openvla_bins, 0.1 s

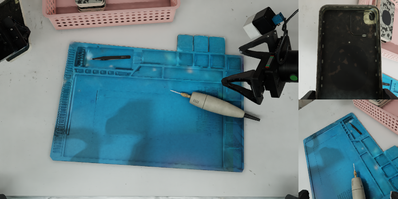R 169 -65 714, -79 -7 60, 47 -69 54, 86. L -295 -129 802, 22 -34 92, 85 -40 -35, 70. Camera 859, 0 -32 -95

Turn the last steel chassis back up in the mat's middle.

125 125 123 127 120 134 254 135 130 122 133 136 130 86
